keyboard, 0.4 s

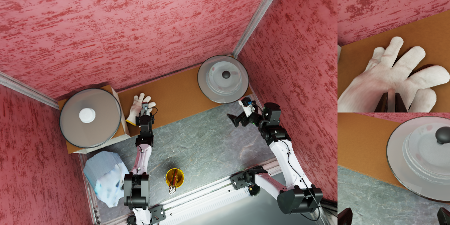R 346 868 248, -51 62 60, 77 1 64, 97. L -162 975 274, -24 50 83, 96 24 13, 9. Camera 1064, -1 97 26, 100 1 0

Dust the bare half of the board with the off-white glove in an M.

L> f3 w53 i1 e6 x9
